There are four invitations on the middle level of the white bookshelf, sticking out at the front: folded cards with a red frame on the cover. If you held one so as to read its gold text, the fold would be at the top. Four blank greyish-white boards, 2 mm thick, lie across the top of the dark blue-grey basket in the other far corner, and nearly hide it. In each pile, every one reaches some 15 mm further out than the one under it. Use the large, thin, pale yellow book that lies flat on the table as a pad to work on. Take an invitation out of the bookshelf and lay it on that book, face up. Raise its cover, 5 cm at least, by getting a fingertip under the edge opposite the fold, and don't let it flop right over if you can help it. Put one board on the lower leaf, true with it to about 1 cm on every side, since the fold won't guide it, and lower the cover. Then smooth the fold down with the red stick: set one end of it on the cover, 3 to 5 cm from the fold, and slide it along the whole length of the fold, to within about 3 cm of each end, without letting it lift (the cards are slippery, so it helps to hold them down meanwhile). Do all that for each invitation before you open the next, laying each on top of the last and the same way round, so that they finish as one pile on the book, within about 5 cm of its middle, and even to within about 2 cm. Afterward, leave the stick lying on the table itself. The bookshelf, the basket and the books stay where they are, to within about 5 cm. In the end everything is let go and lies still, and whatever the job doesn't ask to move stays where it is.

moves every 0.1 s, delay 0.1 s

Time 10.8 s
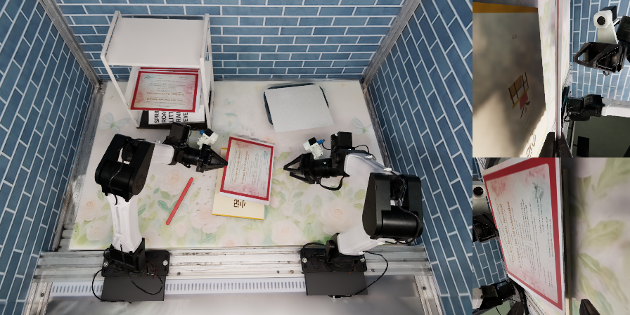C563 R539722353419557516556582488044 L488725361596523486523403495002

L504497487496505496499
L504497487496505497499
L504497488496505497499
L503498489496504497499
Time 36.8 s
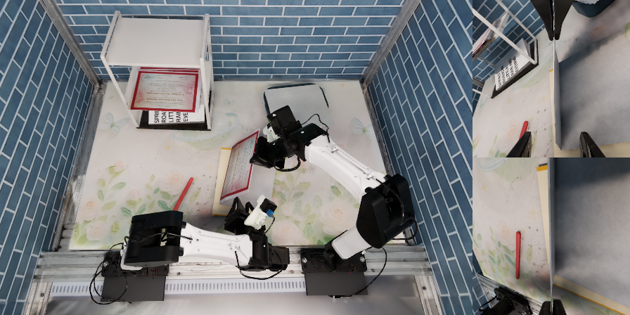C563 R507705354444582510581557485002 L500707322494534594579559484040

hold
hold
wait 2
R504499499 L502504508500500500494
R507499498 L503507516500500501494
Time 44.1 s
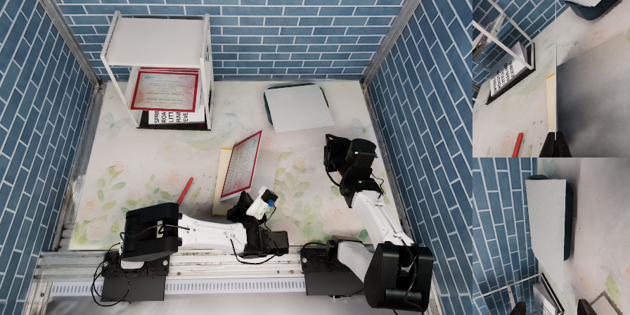C563 R570703373486547587507588454040 L502710329495534594579559483002

R491521519509500501500
R487519526513500501500
R486513533519500502500
R486505538524500502500
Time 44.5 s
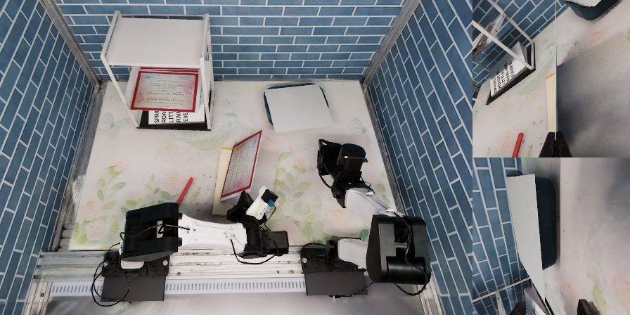C563 R566718377485548587506588453040 L502710329495534594579559483002

R487500540527501502500
R487492539528501502500
R490481533526501502500
R492473533524501502500
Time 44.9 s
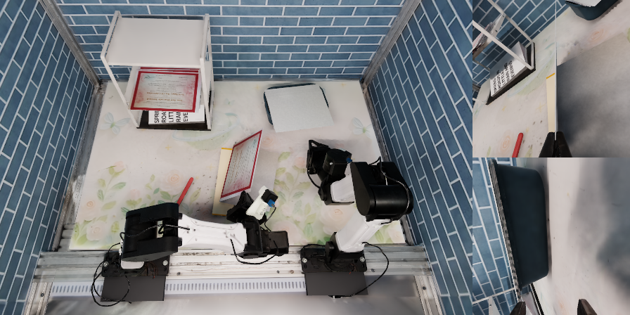C563 R563730384485538591504592462040 L502710329495534594579559483002

R493468534523501501500
R493475532519500501500
R493485524513500501500
R494488519510500501500
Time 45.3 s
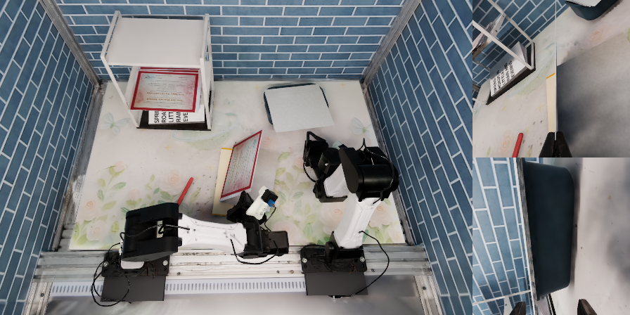C563 R562726392486524596503597476040 L502710329495534594579559483002

R494489516508499501500
R494490515507499500500
R494492514506499500500
R494494514505499500500
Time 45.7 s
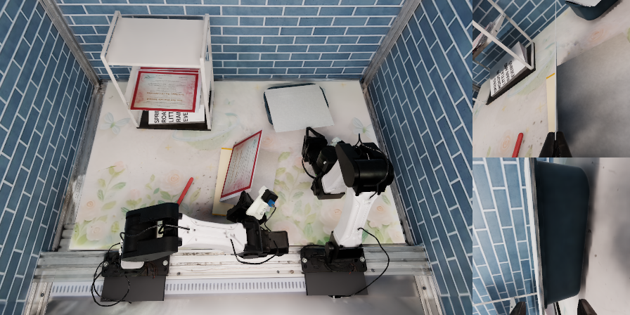C563 R561725396486518597502598482040 L502710329495534594579559483002

R494496513504499500500
R495496509504499500500
R495496506503499500500
R495496505
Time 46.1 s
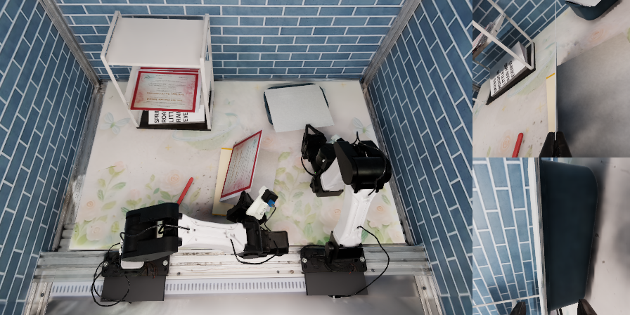C563 R561725398486517598502599483040 L502710329495534594579559483002

R495496505
R495496505
R496496504
R498498502
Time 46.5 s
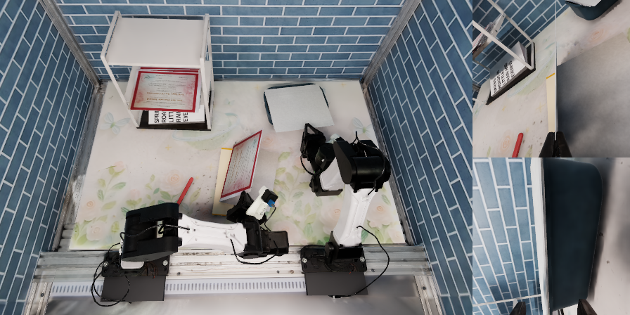C563 R560724399485515598502599485040 L502710329495534594579559483002

hold
hold
hold
hold
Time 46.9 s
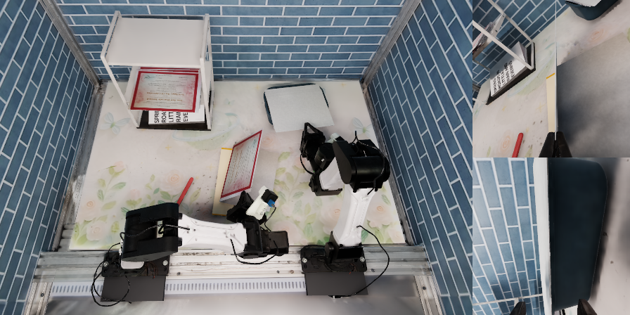C563 R560723399485515598502599485040 L502710329495534594579559483002

R500500500500500500460
R500500500500500500460
R500500500500500500484
R500503499
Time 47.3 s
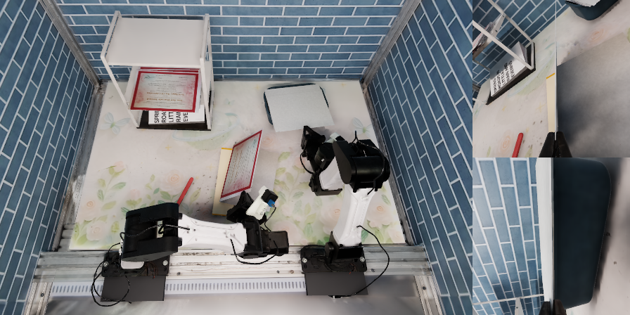C563 R560723400485514598502599486002 L502710329495534594579559483002

R500503499
R500503499
R500503499
R500503499
R500503499
R500503499
R500495499
R500487499
R500477499
R500468499
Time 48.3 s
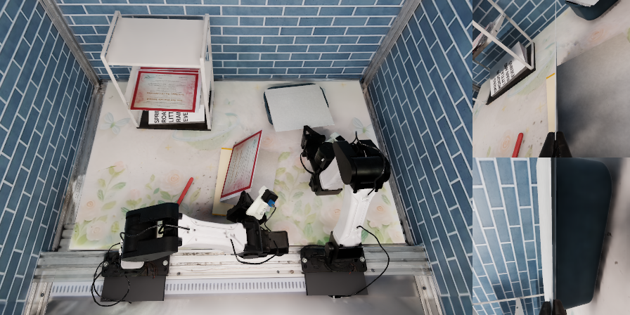C563 R560722400485515598502599486002 L502710329495534594579559483002

R504467485500494499500
R509473471499488498500
R507486472498488497500
R506489469500486496500
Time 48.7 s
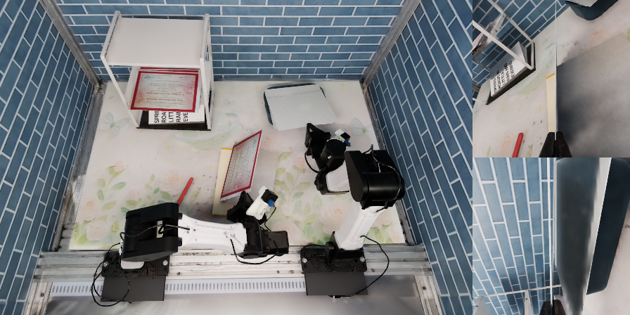C563 R563714394481516597503599484001 L502710329495534594579559483002

R498488464501481495500
R496486460502480495500
R496482458505479495500
R491483457506477494500
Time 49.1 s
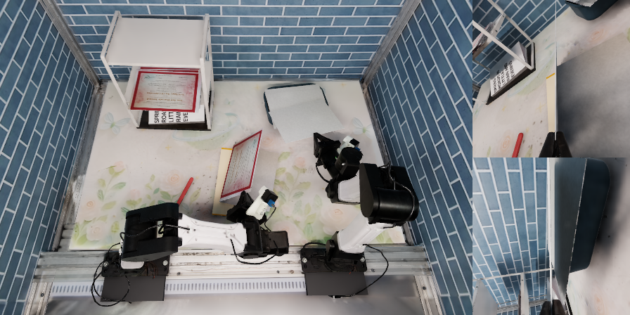C563 R565713385471519594507598482001 L502710329495534594579559483002

R489489456504478494500
R486491454505477494500
R483493452505476494500
R483497454505477495500
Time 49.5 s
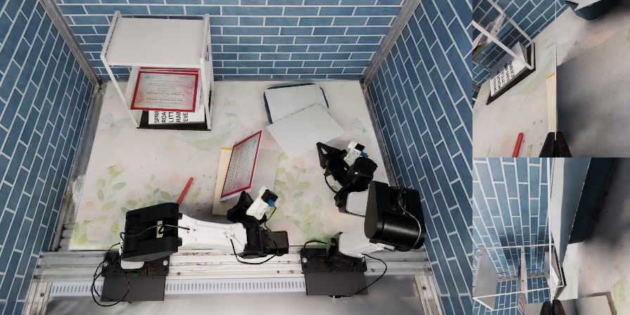C563 R565710373456518588513598487001 L502710329495534594579559483002

R480500454505476495500
R478502452505475495500
R479503456505477496500
R476506457505475497500
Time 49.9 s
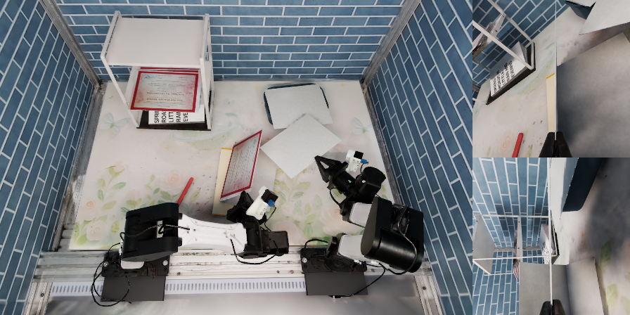C563 R561711359440518578520598493001 L502710329495534594579559483002

R473512456504473497500
R478509465503478498500
R475510470503478500500
R472512476502476501500
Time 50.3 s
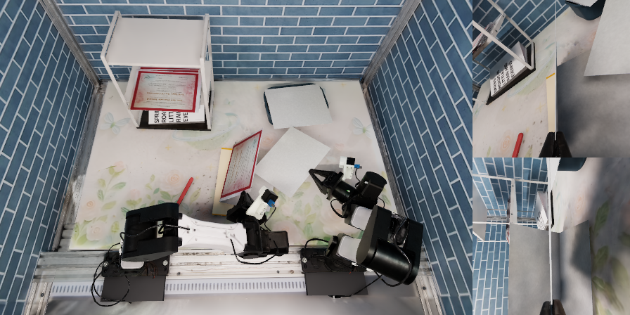C563 R555716349426520564524597496001 L502710329495534594579559483002

R466514484500473502500
R463512491499473502500
R472505494501480502500
R477501497501484503500
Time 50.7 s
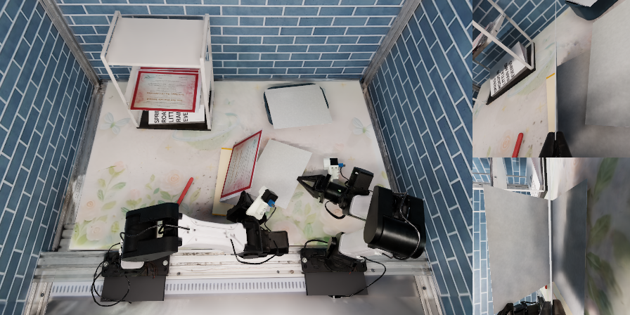C563 R546723347414524546524597495001 L502710329495534594579559483002

R480498500501487503500
R479497502499487504500
R482496502499489504500
R489494501500492504500
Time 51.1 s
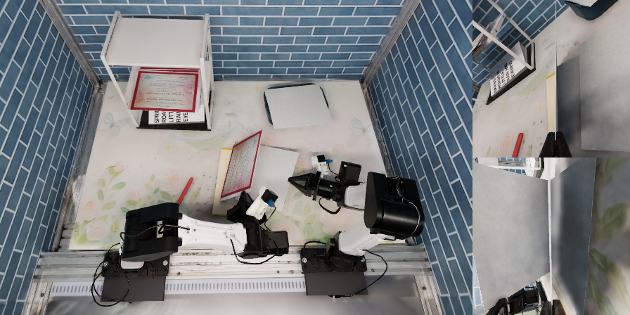C563 R539726348409525532525597496001 L502710329495534594579559483002

R491494500500493504500
R491494499500494504500
R489494499499493504500
R489494499499493504500
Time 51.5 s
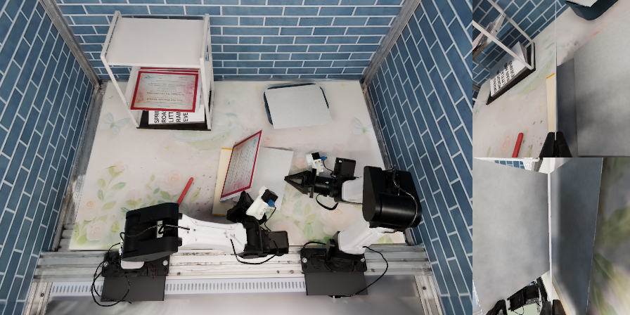C563 R537727348407525527525597495001 L502710329495534594579559483002

R490493500499493504500
R491493500499494504500
R494493498499495504500
R496493497500496503500
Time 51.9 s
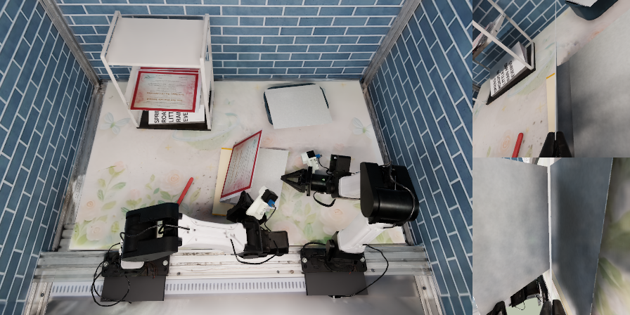C563 R534727349406526523525597494001 L502710329495534594579559483002

R498492497500497503500
R498492496501497503500
R498492497502498504500
R498492498502498504500
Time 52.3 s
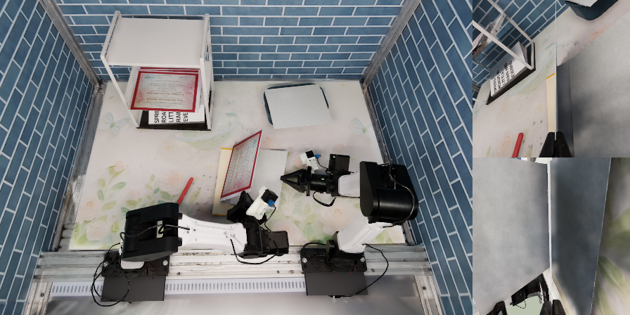C563 R534727349406526522525597492001 L502710329495534594579559483002

R498492498502498504500
R498493497501498503500
R499495498
R499496499
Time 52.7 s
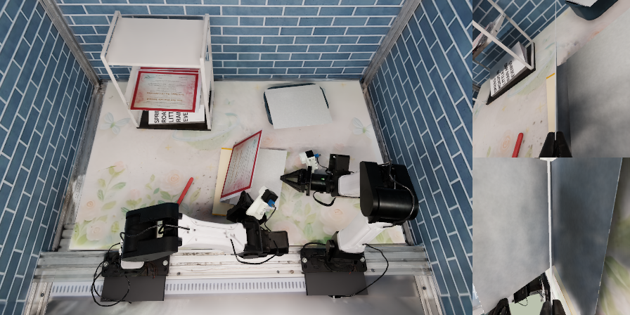C563 R534726349405523521523597494001 L502710329495534594579559483002

R500497500
R500498500
hold
hold
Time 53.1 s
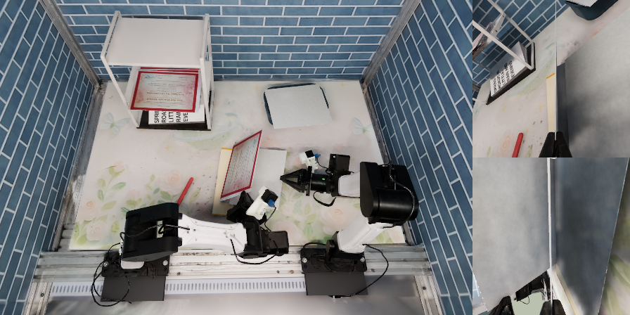C563 R534725348405522521522597494001 L502710329495534594579559483002

hold
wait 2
R496503504
R492506508
R488509511
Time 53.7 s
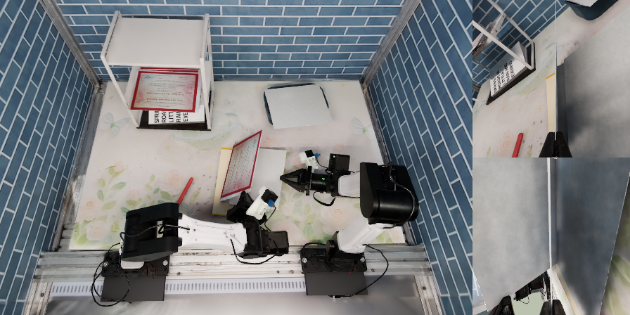C563 R533725349405522520522598496001 L502710329495534594579559483002

R487513512498501499500
R489513511498502499500
R490511510498503498500
R495509508499504498500
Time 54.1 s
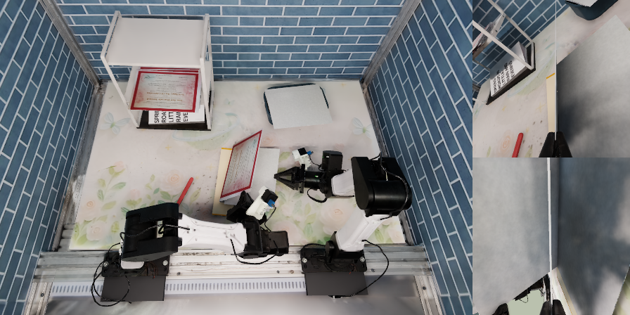C563 R528726351404521517521598497001 L502710329495534594579559483002

R498508506498504498500
R501508505498504498514
R502508503498504498511
R502509502498503498507
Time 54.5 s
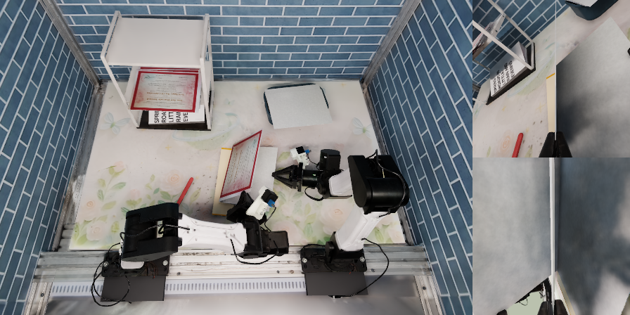C563 R527726352404521518521598498008 L502710329495534594579559483002

R502509502497503498500
R501509501497503498500
R501506500497502499500
R501506500498501496500
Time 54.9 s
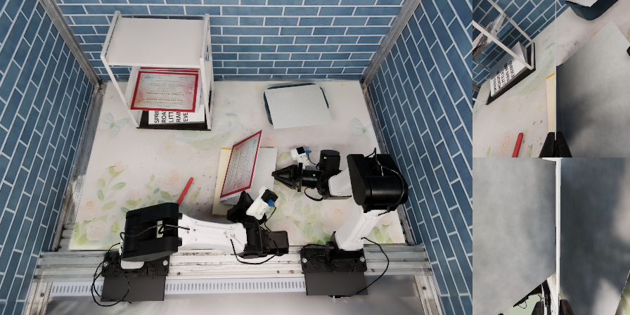C563 R527728352404522519522597496012 L502710329495534594579559483002

R500505500498500494500
R500507500498500489500
R500506502499499486500
R500505503500499483507
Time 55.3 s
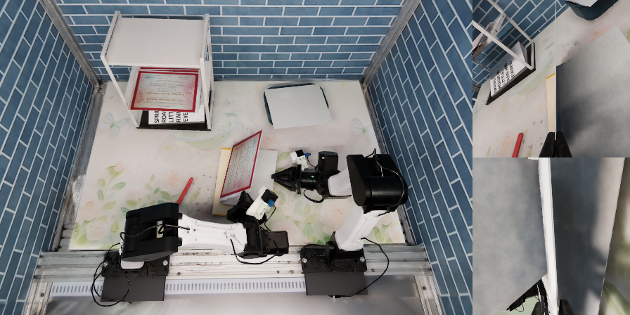C563 R527731351406529519528596491012 L502710329495534594579559483002

R501508502499499481507
R502510499497499482506
R503509499497499483500
R503505499498499489500
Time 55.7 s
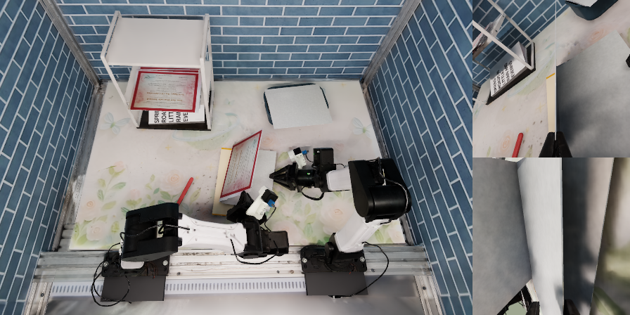C563 R527734352412545518543589489020 L502710329495534594579559483002

R502500500500499493500
R502497501502499497500
R500494502503499498500
R504492502504499499500
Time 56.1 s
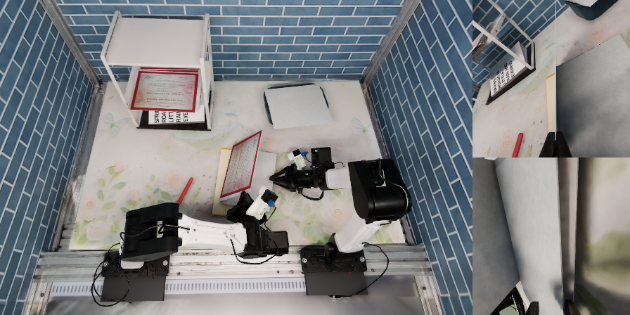C563 R527736351416551517550586486020 L502710329495534594579559483002

R509492501503499499500
R515492499503499500500
R518492499
R519480498502499499500
